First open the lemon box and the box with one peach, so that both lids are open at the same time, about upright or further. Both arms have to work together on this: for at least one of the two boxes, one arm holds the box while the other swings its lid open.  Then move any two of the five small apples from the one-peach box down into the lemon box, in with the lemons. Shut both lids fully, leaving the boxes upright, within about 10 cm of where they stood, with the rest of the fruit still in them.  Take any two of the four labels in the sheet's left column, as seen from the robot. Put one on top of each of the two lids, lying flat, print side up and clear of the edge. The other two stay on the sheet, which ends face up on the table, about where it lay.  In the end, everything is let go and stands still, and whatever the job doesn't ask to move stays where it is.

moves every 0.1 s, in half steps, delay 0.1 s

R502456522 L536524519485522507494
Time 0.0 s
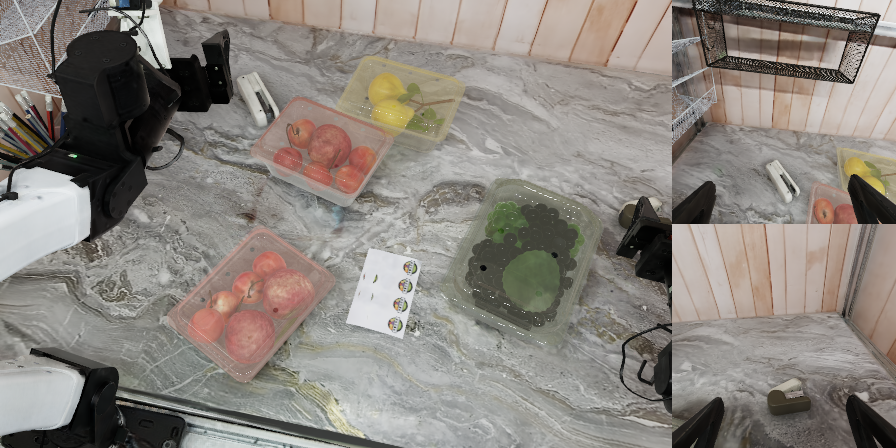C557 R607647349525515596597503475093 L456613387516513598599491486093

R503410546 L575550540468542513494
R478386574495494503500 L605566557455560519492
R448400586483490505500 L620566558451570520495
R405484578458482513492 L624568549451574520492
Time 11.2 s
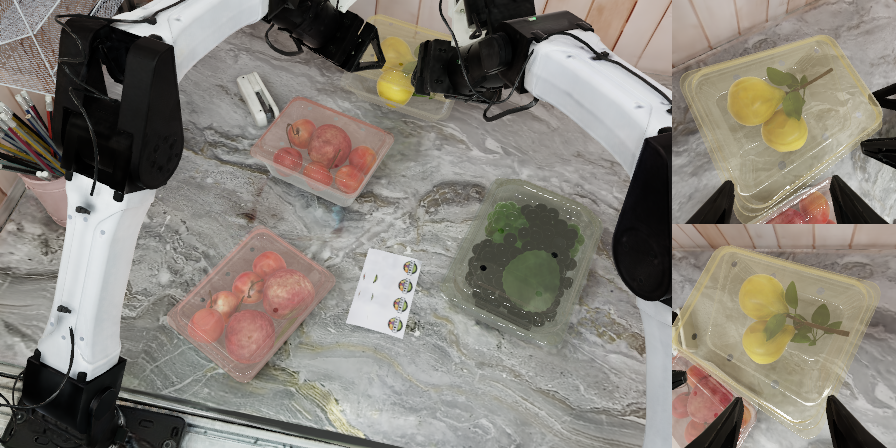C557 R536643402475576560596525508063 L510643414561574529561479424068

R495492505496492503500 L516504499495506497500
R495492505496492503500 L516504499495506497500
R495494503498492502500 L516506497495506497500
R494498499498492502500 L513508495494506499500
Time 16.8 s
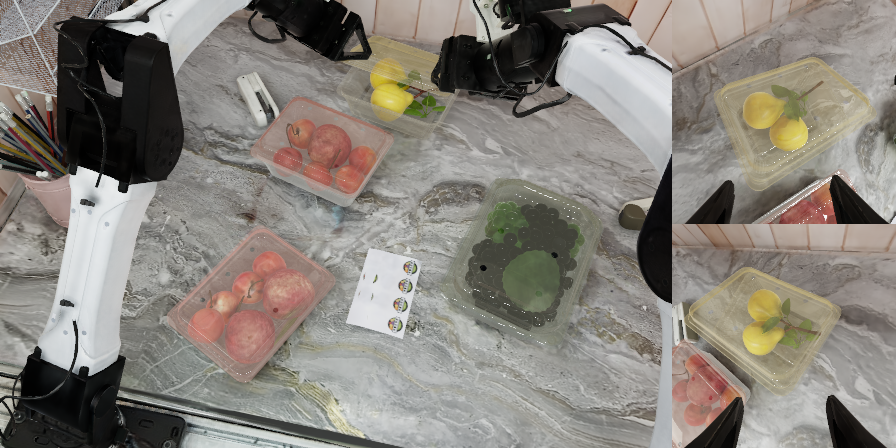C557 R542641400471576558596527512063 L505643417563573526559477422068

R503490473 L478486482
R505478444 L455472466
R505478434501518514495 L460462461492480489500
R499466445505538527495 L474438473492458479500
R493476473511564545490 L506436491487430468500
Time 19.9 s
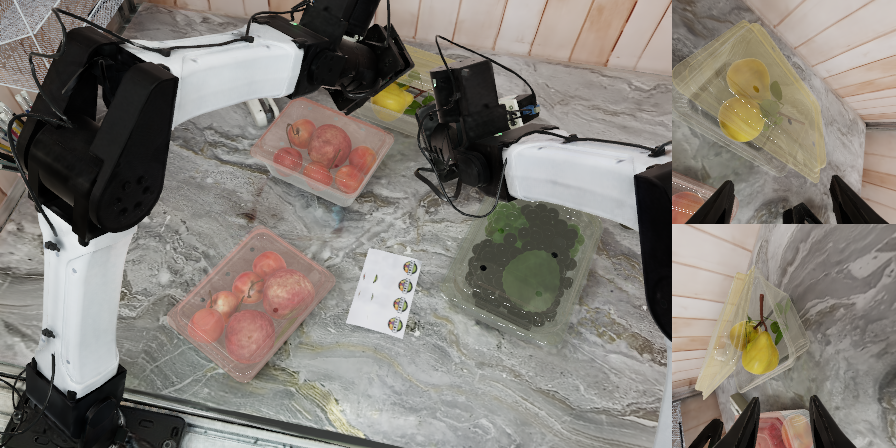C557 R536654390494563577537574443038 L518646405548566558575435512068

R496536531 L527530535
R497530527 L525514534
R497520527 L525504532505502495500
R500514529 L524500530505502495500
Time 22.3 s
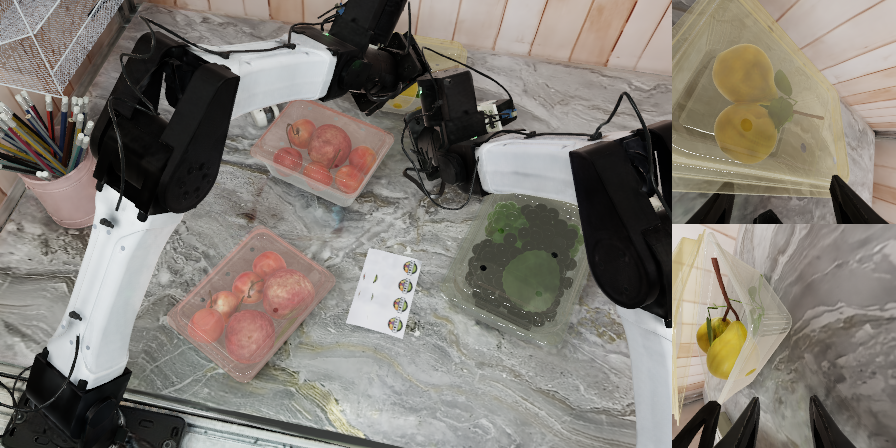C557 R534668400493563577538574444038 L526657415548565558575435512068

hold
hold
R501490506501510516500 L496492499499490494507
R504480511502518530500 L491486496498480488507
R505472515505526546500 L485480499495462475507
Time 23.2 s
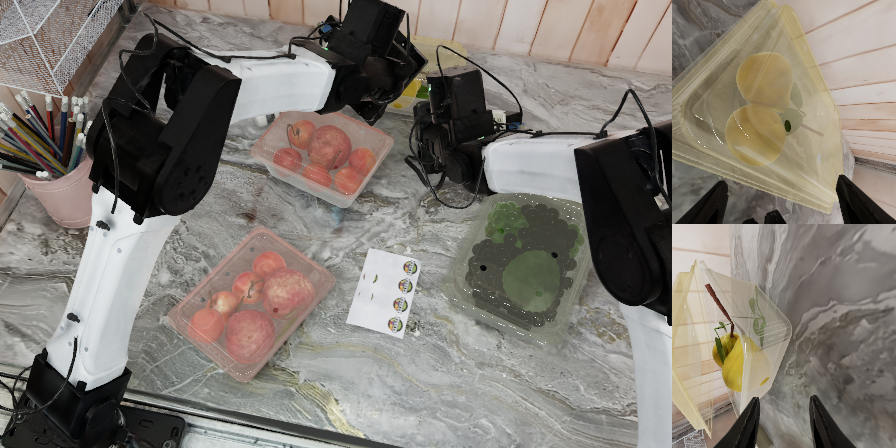C557 R535666402490560579511580441038 L524658416543562566558425532077

R500462510506516531500 L469452506496424448505
R499468504506508519500 L473452505498442462500
R498470502505506513500 L476450505503462475500
R498472502504504509500 L482450504505478485500
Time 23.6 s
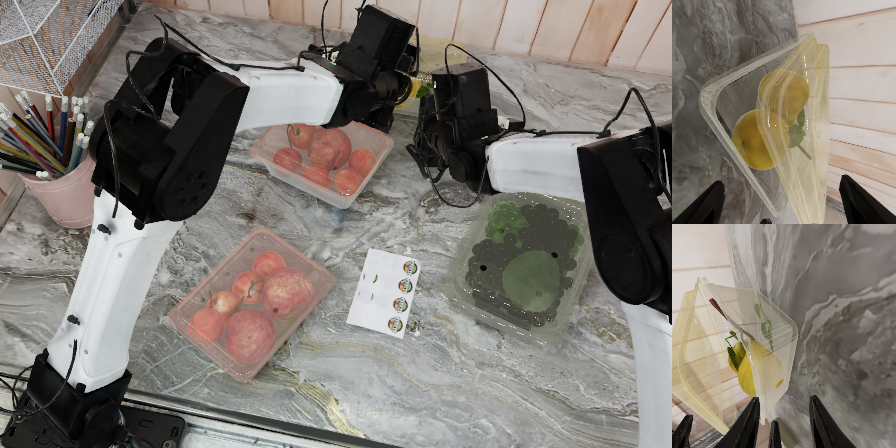C557 R536665403488558581496581442038 L522658416532559574531419550081

R501468504505504507500 L486452503506486491500
R501470504505502505500 L490454500507490493500
R501470504505502503500 L489454498507492495500
R501472504 L493460497507496496500
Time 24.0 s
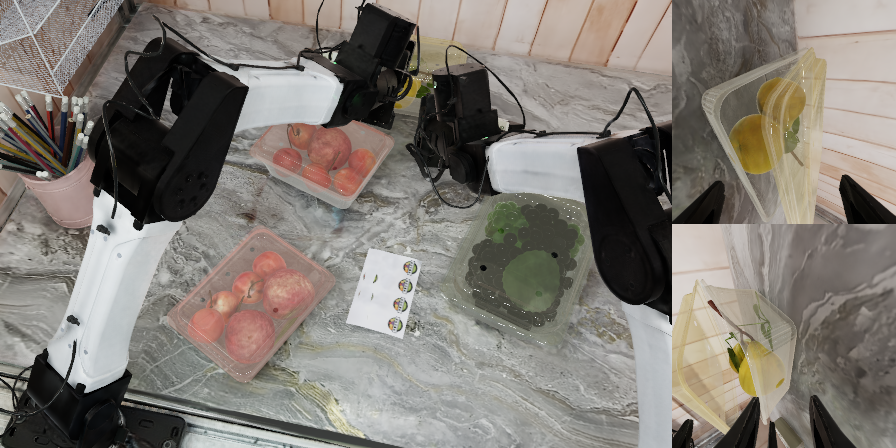C557 R535664403488557581493581442038 L521656417529557577525418552081

R500480502 L495476497
R500490502
L499514496
L502516498
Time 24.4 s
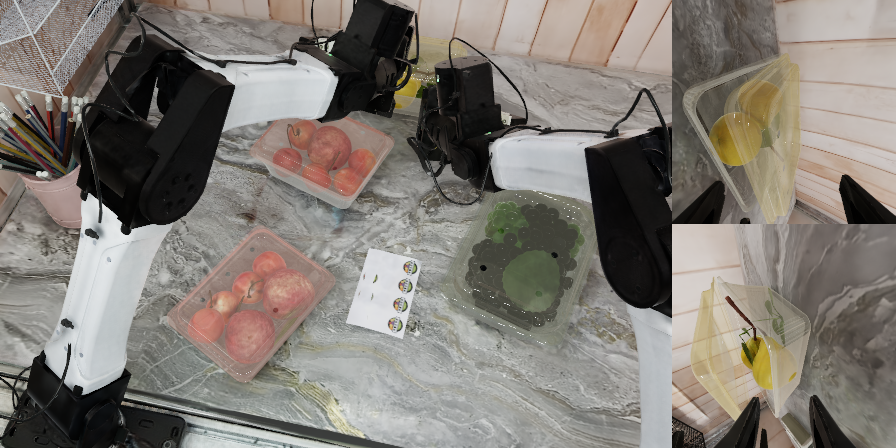C557 R535661403487555582492582443038 L520650417529554579522416549081

L502510500
L502508500
L502508500
L500510500
L502508500
L500508500
L500508500
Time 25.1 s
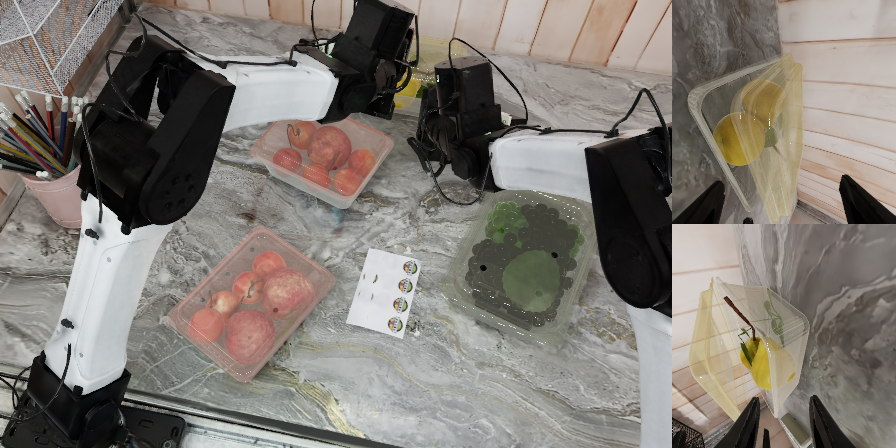C557 R535661403488556582492582443038 L520650416529554579522416549081

L500508500
R500504508 L504510509
R497510517 L506512519
R498516523 L508514529
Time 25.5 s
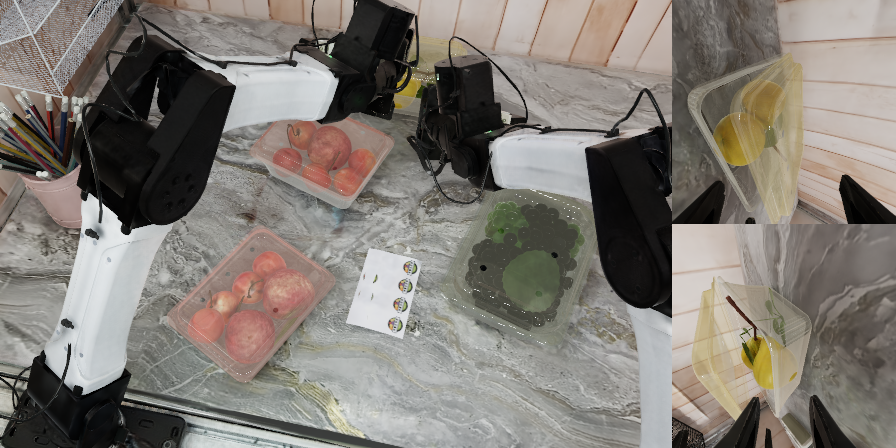C557 R535660404487555582492582444038 L520651417529554579523416549081

R498532523 L507512535
R500552518493500497500 L509510533
R501562516491500496500 L503510534
R500560518491500496500 L501510536
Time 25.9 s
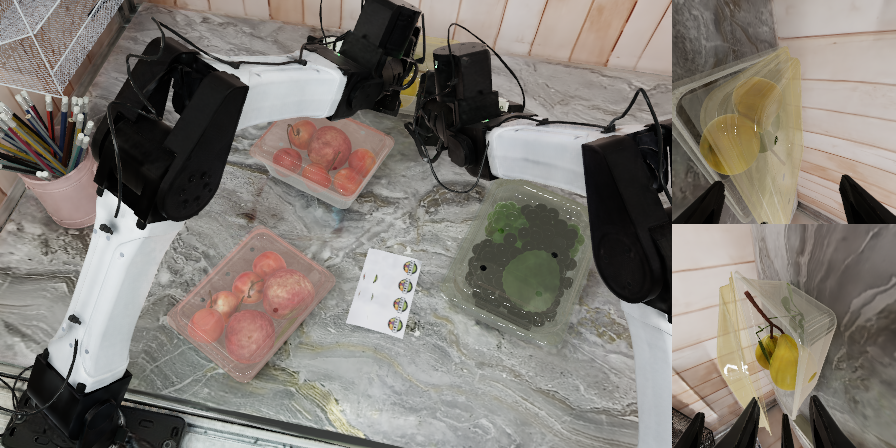C557 R534658408487552584491584446038 L523652420530553579523415548081

R500554518493498497500 L499514537
R502548512493498497500 L497514525
R502546502493498497500 L495514515
R502550498493498497500 L493512507
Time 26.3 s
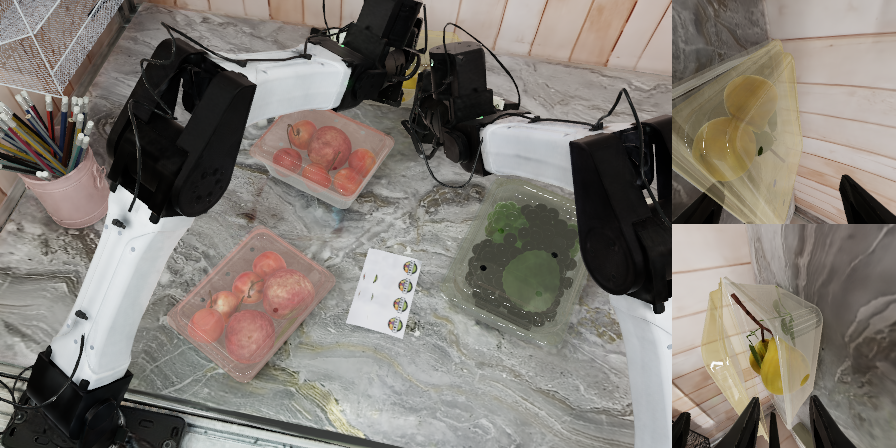C557 R534661411488553584490584446038 L524652424530553580523415548081

R499554496493498497500 L495508507
R497560496493498497500 L496508509
R497562496493498497500 L496508509
R497554496496498499500 L495506507
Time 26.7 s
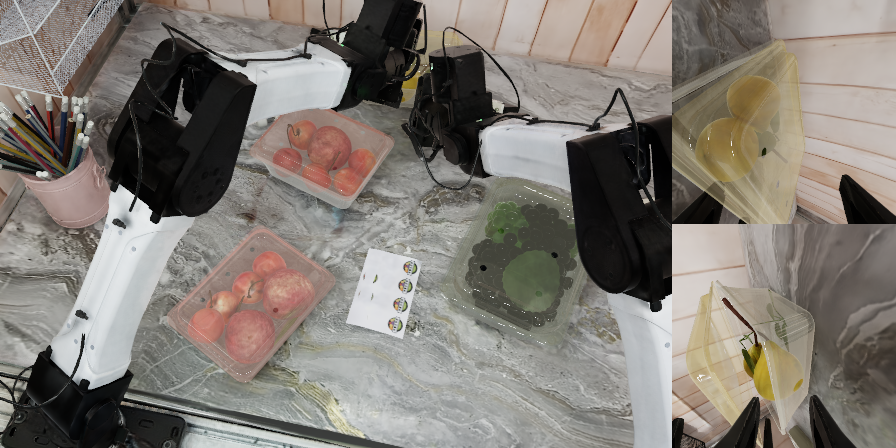C557 R534663411488554583491583445038 L524653425530553579523416548081

R498544498 L495506503
R498536498 L498504500
R497536496
R499538496
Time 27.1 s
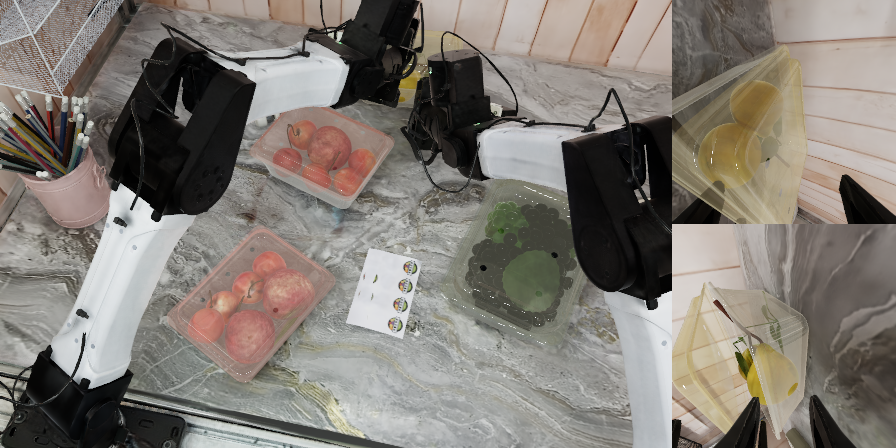C557 R534664412488554583491583445038 L523654425529555579523416549081

R499540496
R499538494495498497500
R499528494
R500522492493498497500
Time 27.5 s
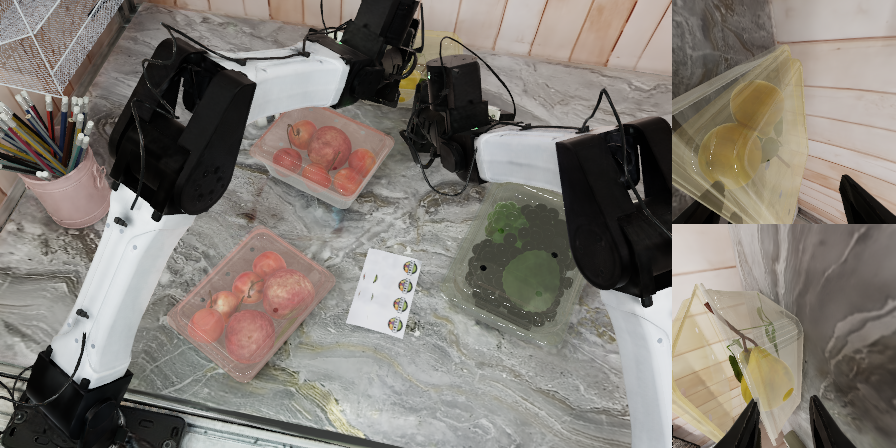C557 R534666412488553584490583446038 L523654425529555578523416550081

R500522492493498497500
R500520490493498497500
R500520492493498497500
R500520492493498497500
R500518492494498499500
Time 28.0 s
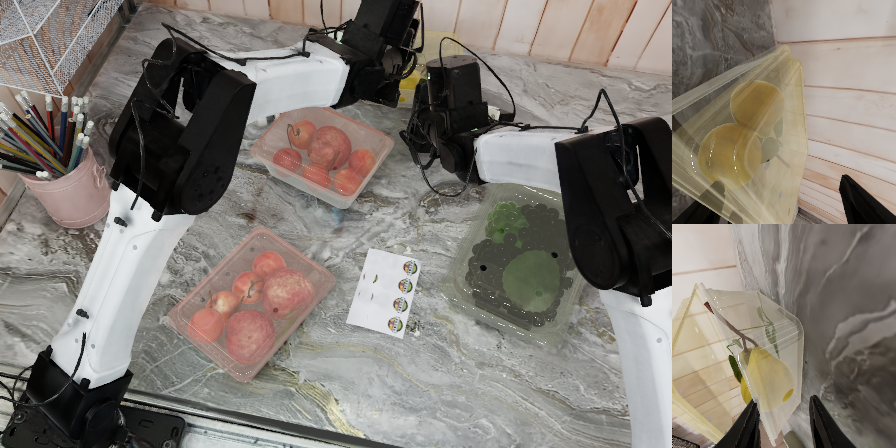C557 R534667412488553584491584446038 L523654425529555578523416550081

R500516492494498499500
R501510494
R501506496
R503506495
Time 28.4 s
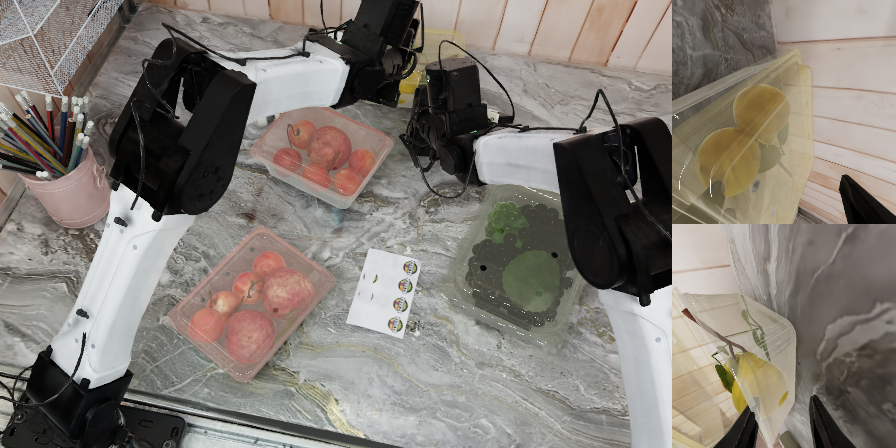C557 R534668412488554583492583445038 L523654425529555578523416550081

R503504495
R504504497
R504504497
R504504497
hold
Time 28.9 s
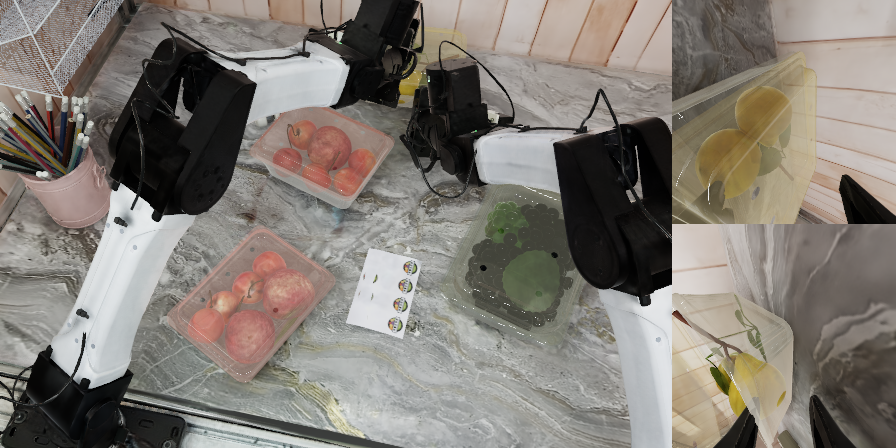C557 R534669411487555582492582444038 L523654425529555578523416550081

hold
R500494502
R499490504
R499488506
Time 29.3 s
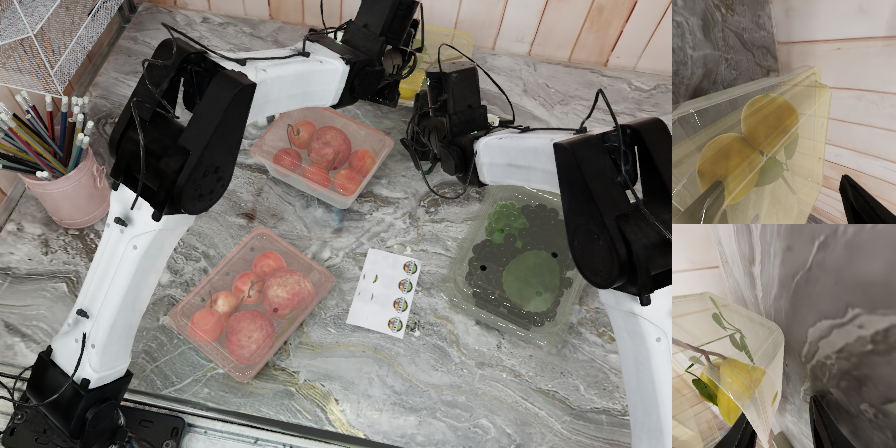C557 R534670410487557581493581442038 L523654425529555578523416550081

R499488506
R499488506
R503486514 L504492509
R508484519 L507486517
R509482525 L509482523
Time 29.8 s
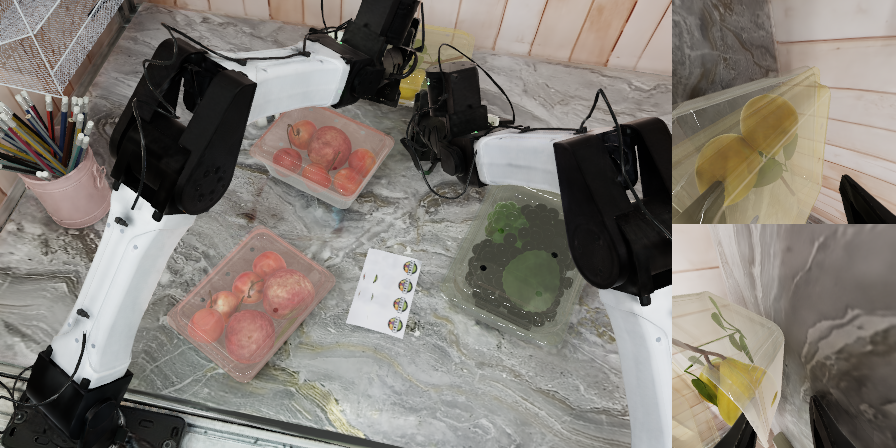C557 R535670411488557581493581442038 L523653426529554579523416549081

R505482527 L506484521
R502484528504502501500 L502490518
R497484527 L499496516495500503500
R496488519501498496500 L498498509496504511500
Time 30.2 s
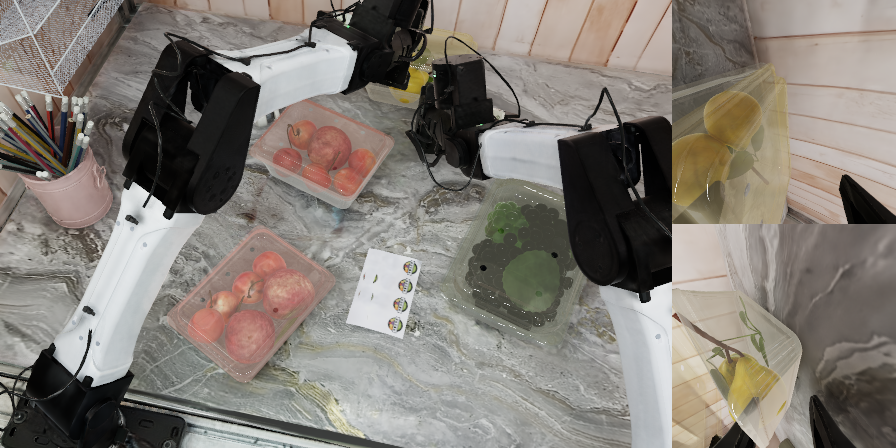C557 R537669413489557582491581442038 L526648430530551580521414547081

R497490515498494492500 L500498502498510519500
R498492511493488485500 L505498497501514526496
R500492510490482482500 L509496496504518532500
R500490508487476478500 L513500493505520536494
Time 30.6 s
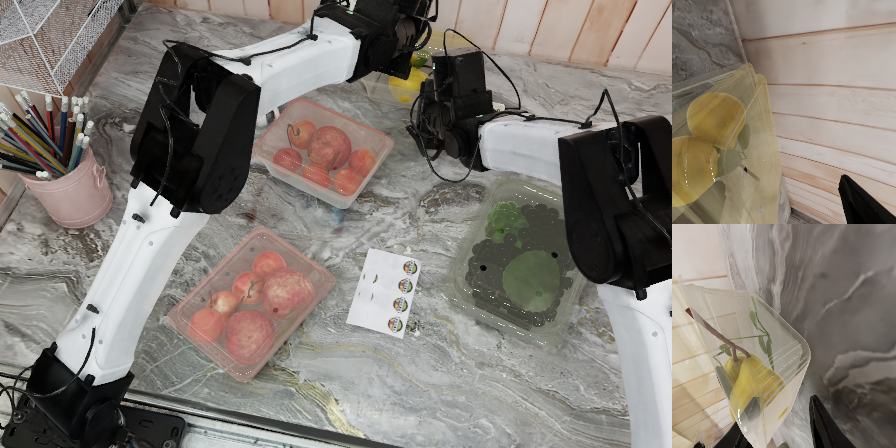C557 R537669415489560580496580440038 L527645432530552580528415544079

R499490506485472476500 L511502494505520538500
R497488507490478482500 L513504491505520536500
R495488505496484489500 L512506489504518532500
R491488504501490496500 L506508491503512524500
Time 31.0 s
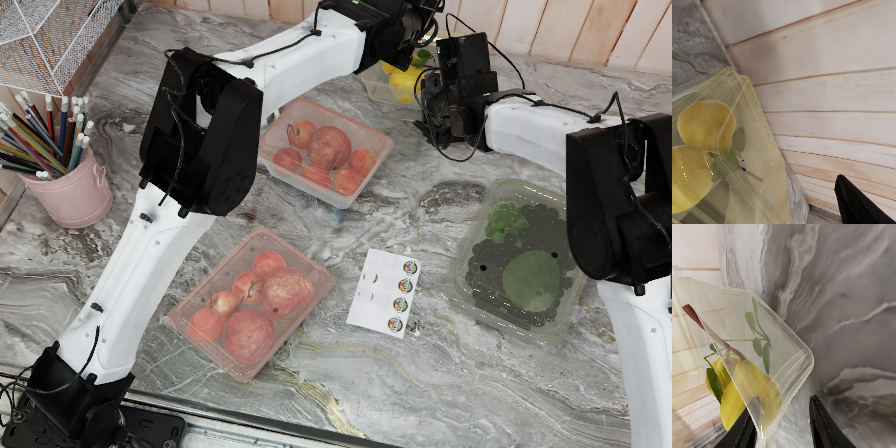C557 R538669415488567573510574434038 L529643433531552580543418537075

R489486506502494500500 L502512491500506518500
R489486506 L498512492498504513500
R491486506 L499512494498502509500
R491488508 L499512494497502507500
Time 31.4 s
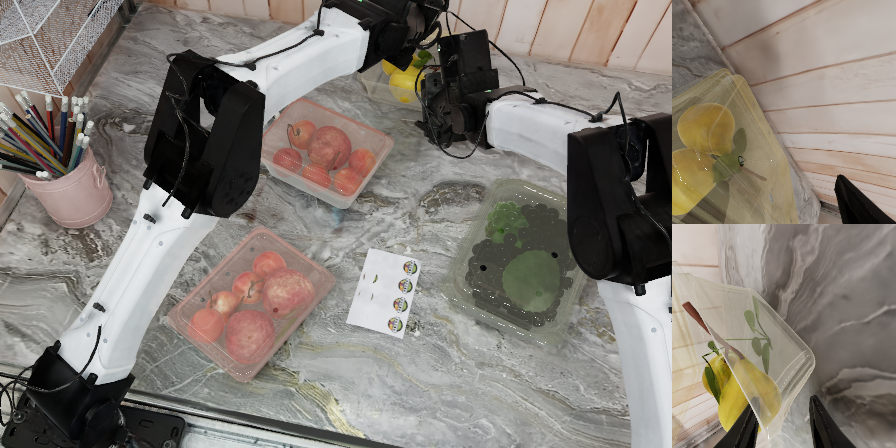C557 R538669415488568572513573433038 L530643433530553579549420535075

R491488508 L499510494497500507500
R493488507 L499510494497500507500
R495488507 L499508496
R498488509 L499506496
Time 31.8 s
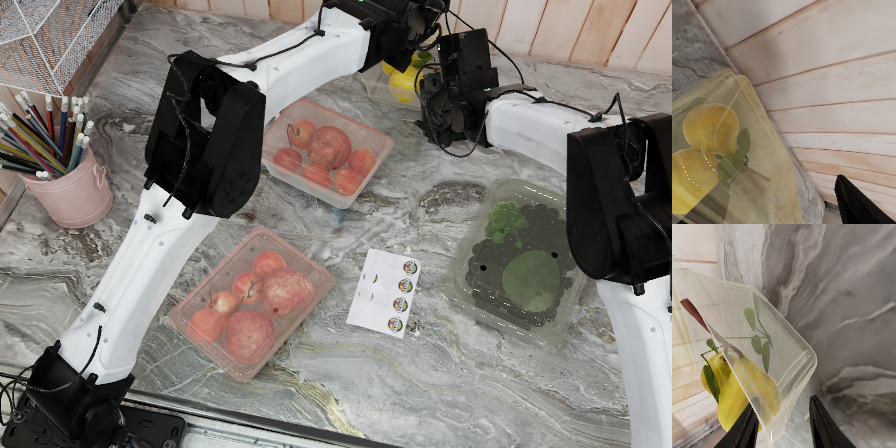C557 R538669415487568572513573433038 L530644432529554579551421535075

R499488506
R499490506
R501494504
R501494504
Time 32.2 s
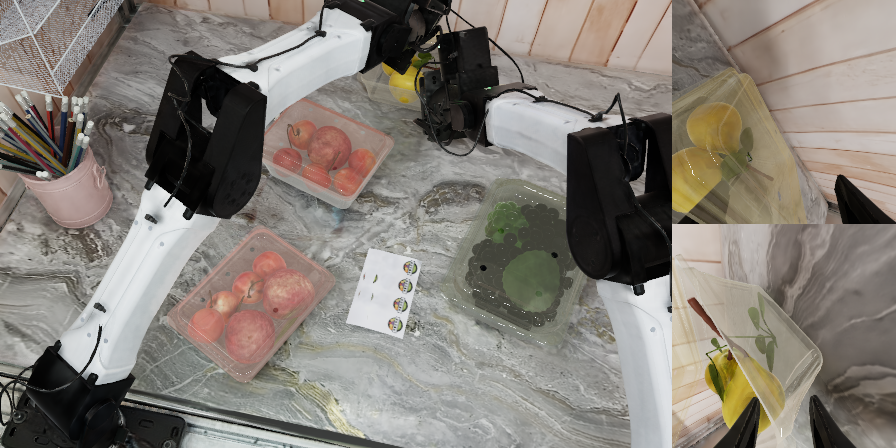C557 R538669416487568572513574434038 L530644432529555578552422535075

R500494502
R500496502
hold
hold
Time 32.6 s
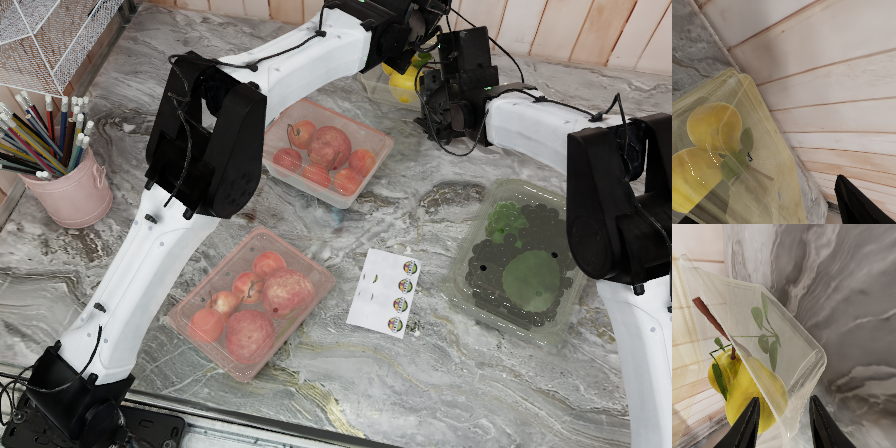C557 R538668416486567573513574434038 L529644432529555579552422535075

hold
R497498495 L500496500502502502500
R494500489 L500494502
R495500483 L502492498503504504500
R500502478 L501490494503506504500
R498496470 L503486485505508503500
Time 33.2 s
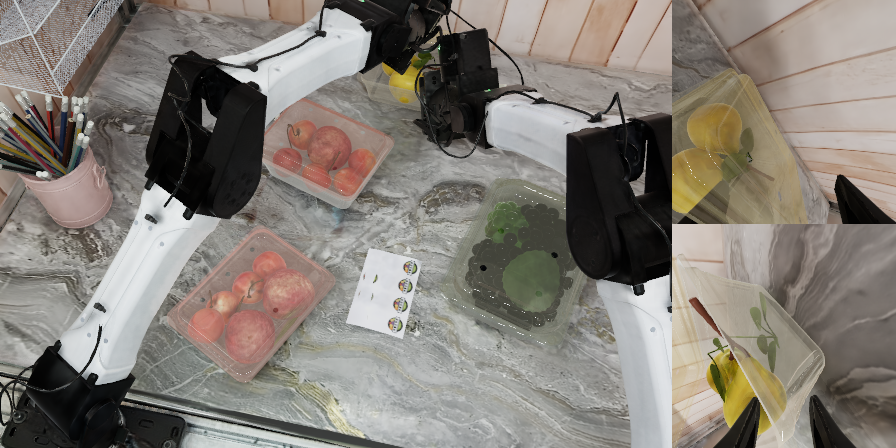C557 R538669416486567573513574434038 L529644432529555578553423535075

R493484467500504500500 L504482479506510501500
R492478459 L507464472510512498495
R491474457498504498500 L513426473515514493495
R493472454 L520396476520516488500
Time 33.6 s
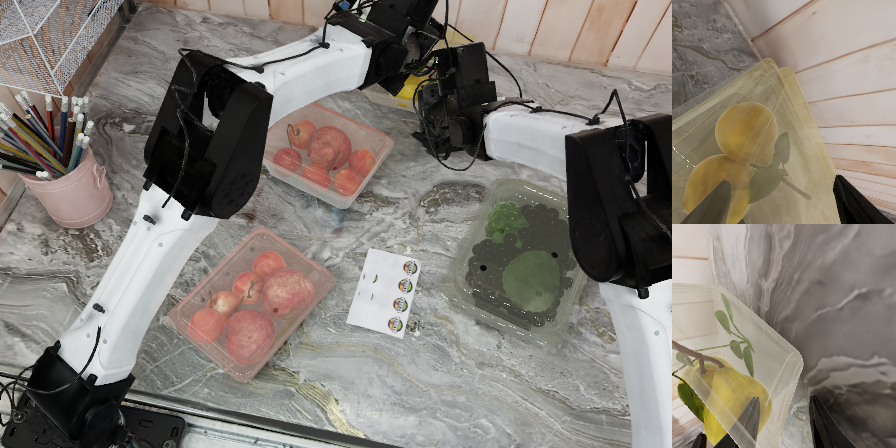C557 R537671411487568572513574434038 L528654428527560575559428536071

R495472456500506500500 L522388477522516487500
R495474456500508500500 L522400477520516488500
R496474458500508500500 L522416475518516490500
R496476460500506500500 L522426477516516491500
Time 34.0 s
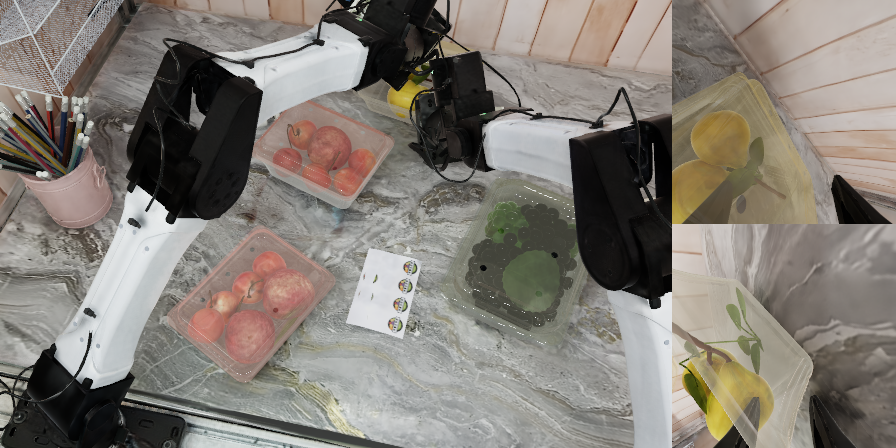C557 R536671406488569572513573433038 L530647425532556577560426529070

R496478462500506500500 L522428477515514493500
R500478469 L519426484515512491500
R499480476 L516424489515510491500
R500480482 L513428491512508489500
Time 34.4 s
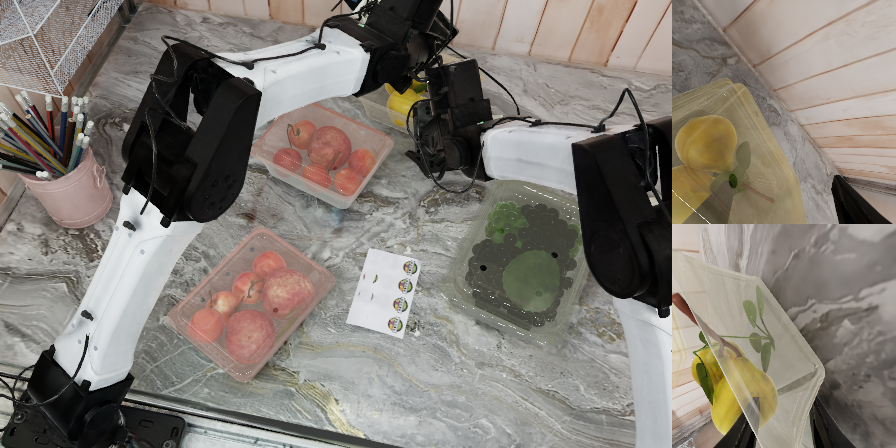C557 R535670402488569572512573432038 L532646422535554576562426524070

R501480485 L509430494512506489500
R501480485 L509432494510506490500
R501480485 L507432495510506490500
R500482490 L507432495510506490500
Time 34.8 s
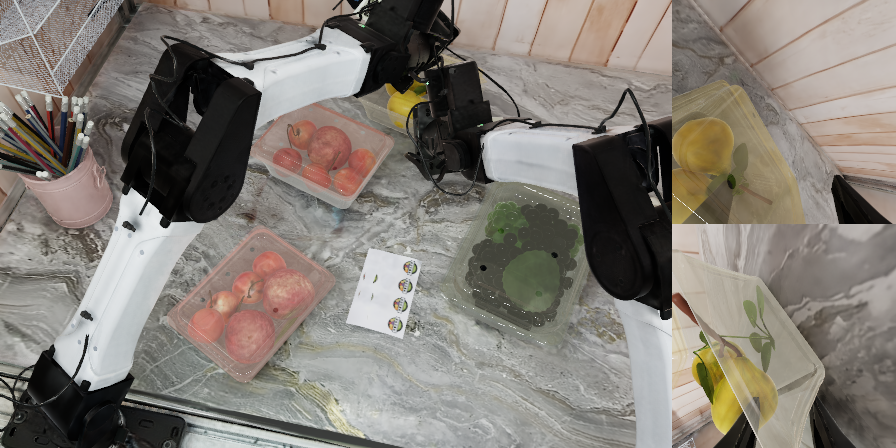C557 R535670401489569572512572432038 L532645422536554576563426523070

R501484496 L507432496510506488500
R502490500 L505436497510504490500
R506500499 L504454499507502493500
R504504499 L502484500
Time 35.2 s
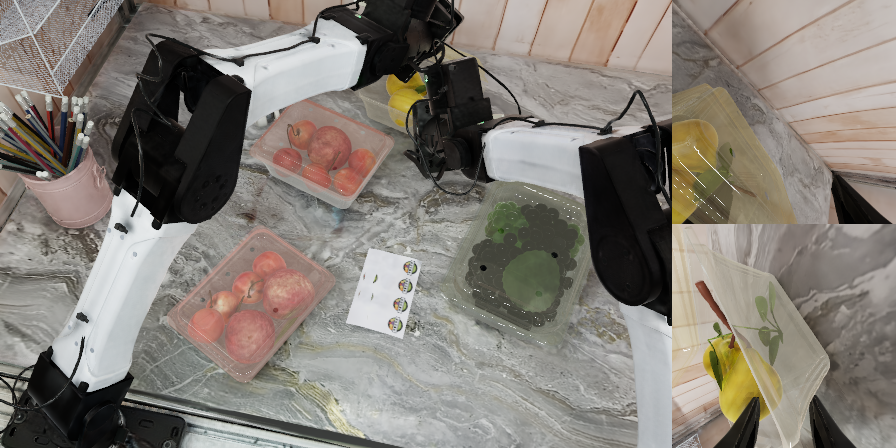C557 R534667400489568572511573433038 L533638422539549577560422519070

R504506499 L502508500
R502504500 L500516500
L500514500
L500514500
L500514500
L500514500
L500514500
L500514500
L500514500
L500514500
L510506508504502499494
L520500516510504498494
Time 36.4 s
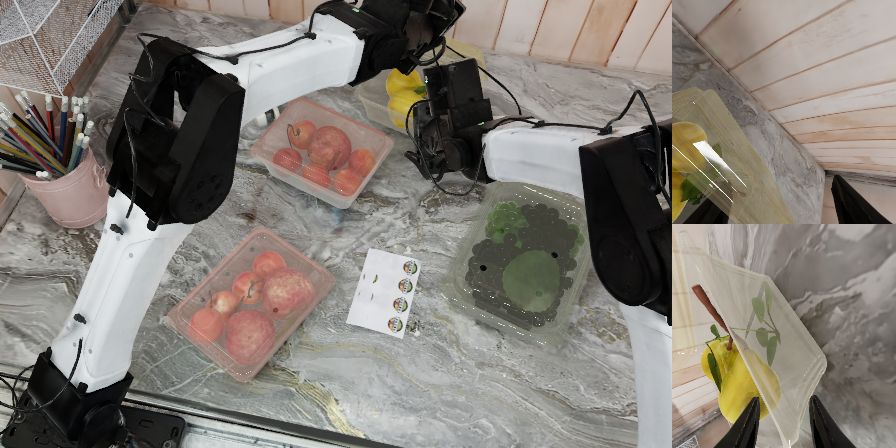C557 R535668399490569572511573432038 L533635422540548578559421518069

L529494521513506495494
L536482526517506495500
L531474520517506493500
L521470514513504493500
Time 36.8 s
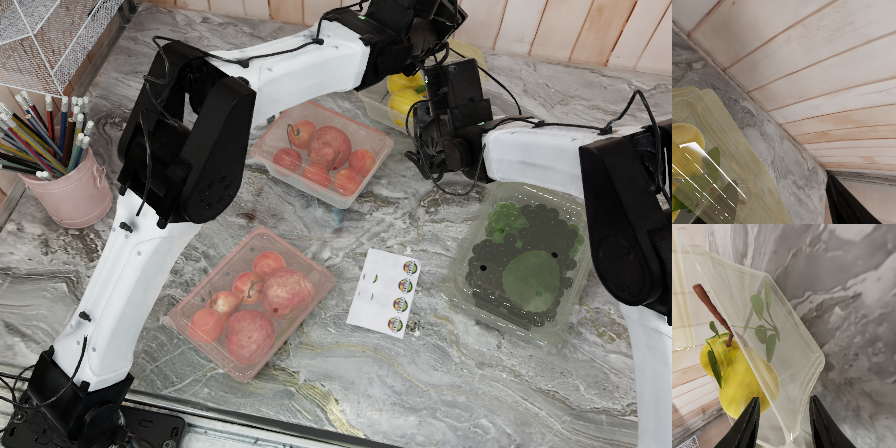C557 R535668399490569572511573432038 L536637424542546579559421515062

L512474510511502494500
L510476510509502496500
L510478508507502496500
L508480509507502496500
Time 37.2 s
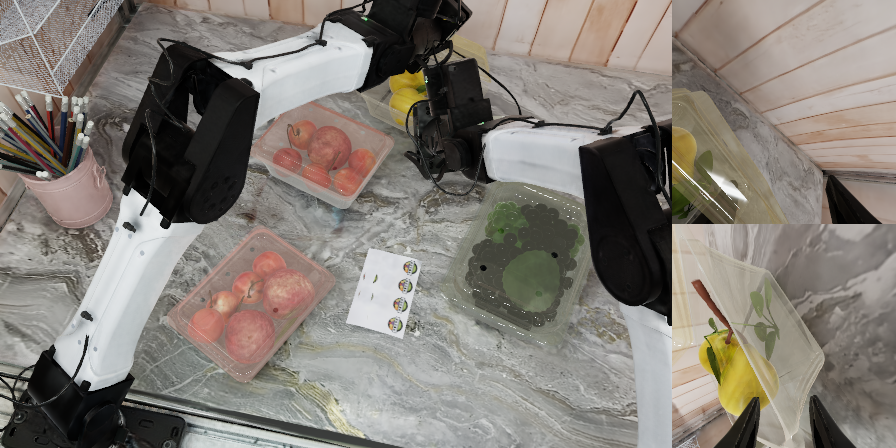C557 R535668399490569572511573432038 L537636424543543579559420512062

L507482507505500497500
L505488505
L503494504
hold
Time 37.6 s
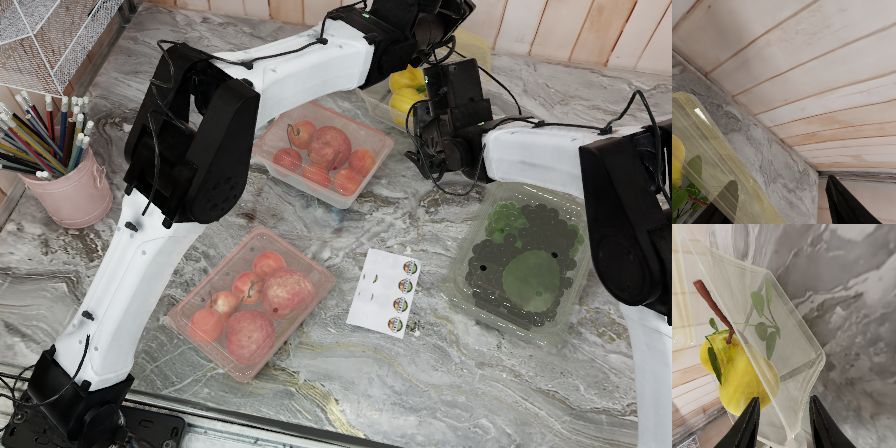C557 R535668400490569572511573432038 L538634425544541580557419510062

hold
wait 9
L499502504506504499500
L498500511510510500500
L501498516516514499495
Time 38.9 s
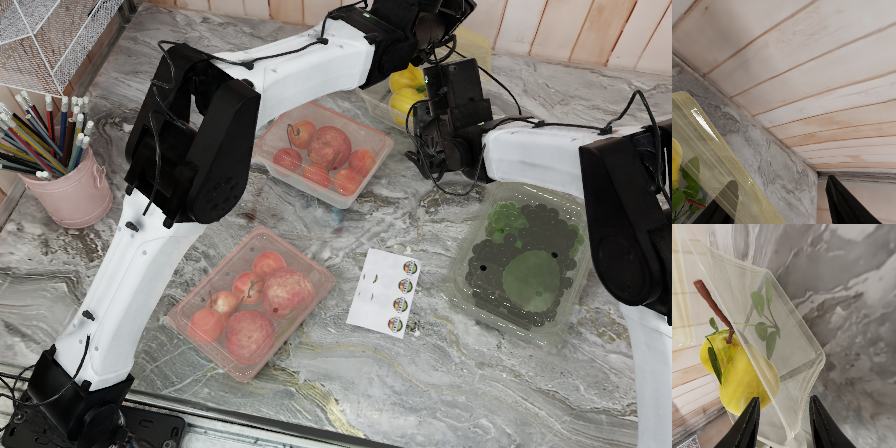C557 R535668400490569572511573432038 L539633425544539581557418508062

L506502519518518498494
L505504525520516498500
L505506527520514498500
L507504527520510498500
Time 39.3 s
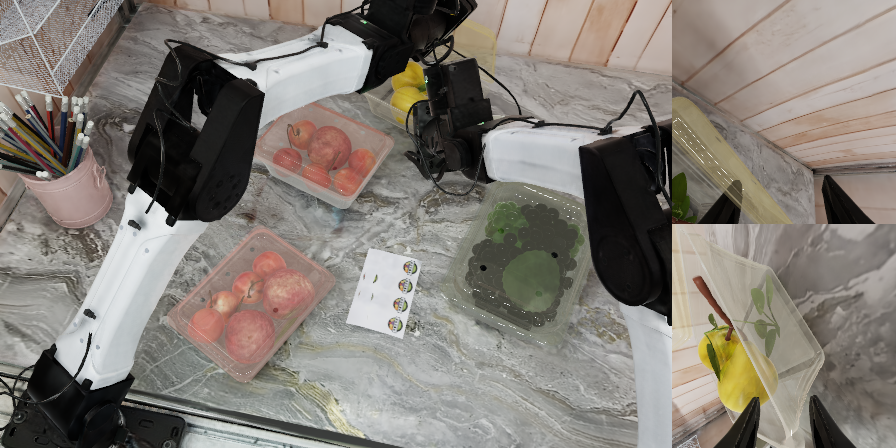C557 R535668400490568572511573432038 L541632428550532581557418497057

L511500526520508498500
L514494528522508496500
L512486530524508495500
L510484531523506493500
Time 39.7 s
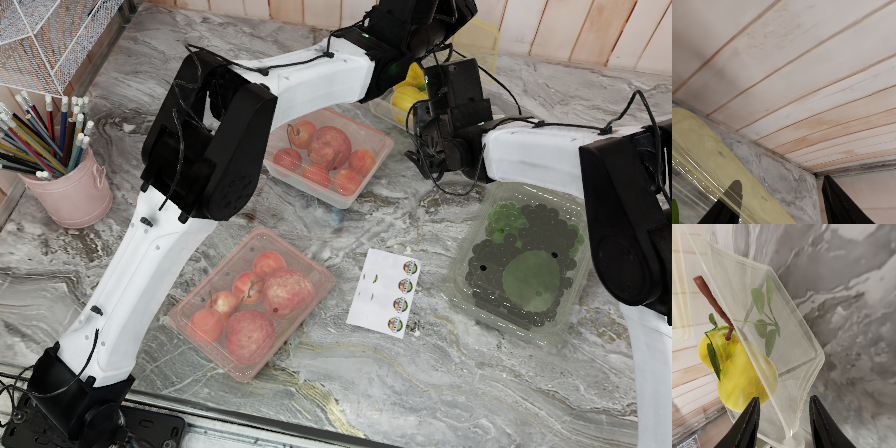C557 R535667400490568572511573433038 L543635432552525582556418489056

L508484531524504495500
L508488531524504495500
L508490531525504495500
L503490524520504496500
